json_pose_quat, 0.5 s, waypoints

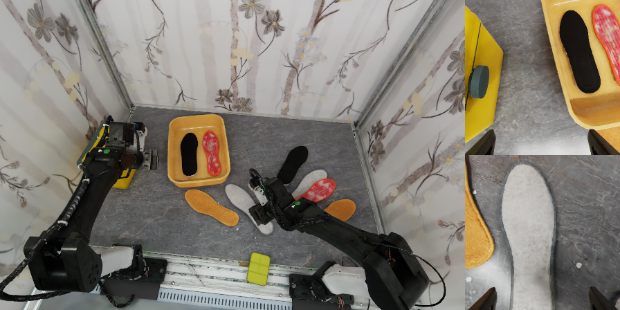R 237 -96 71, 40 33 -85, 66 -75 2, 80. L 319 319 193, 56 0 -83, 2 -100 0, 82. Camera -116 -13 892, 57 4 -82, 9 -100 2
{"right": {"position": [0.237, -0.096, 0.071], "rotation": [0.086, -0.899, -0.345, -0.257], "gripper": 0.080}, "left": {"position": [0.319, 0.319, 0.193], "rotation": [0.000, 0.956, 0.008, 0.294], "gripper": 0.082}}

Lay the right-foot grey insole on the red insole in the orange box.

{"right": {"position": [0.233, -0.093, 0.071], "rotation": [0.107, -0.890, -0.357, -0.261], "gripper": 0.083}, "left": {"rotation": [0.000, 0.956, 0.008, 0.293], "gripper": 0.083}}
